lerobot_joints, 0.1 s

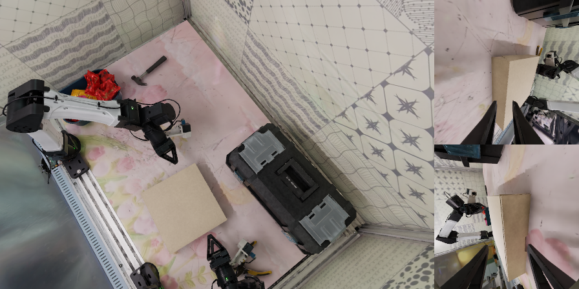R joints -31 115 57 -71 -61 -43, 260 -286 63, 19 91 -37, -9 -36 -93, 65. L joints -27 106 65 -23 42 -36, 314 22 86, 0 -77 -64, 0 -64 77, 27. Camera 329 -209 938, 16 21 -96, 80 -60 1
{"right_j1.pos": -30.9, "right_j2.pos": 114.6, "right_j3.pos": 56.9, "right_j4.pos": -71.0, "right_j5.pos": -61.0, "right_j6.pos": -42.6, "right_grip.pos": 70, "left_j1.pos": -26.6, "left_j2.pos": 105.8, "left_j3.pos": 65.4, "left_j4.pos": -22.5, "left_j5.pos": 42.2, "left_j6.pos": -36.5, "left_grip.pos": 29}

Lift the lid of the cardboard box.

{"right_j1.pos": -30.1, "right_j2.pos": 114.5, "right_j3.pos": 55.2, "right_j4.pos": -68.4, "right_j5.pos": -61.5, "right_j6.pos": -41.4, "right_grip.pos": 70, "left_j1.pos": -29.3, "left_j2.pos": 108.6, "left_j3.pos": 65.6, "left_j4.pos": -18.5, "left_j5.pos": 40.8, "left_j6.pos": -39.0, "left_grip.pos": 28}
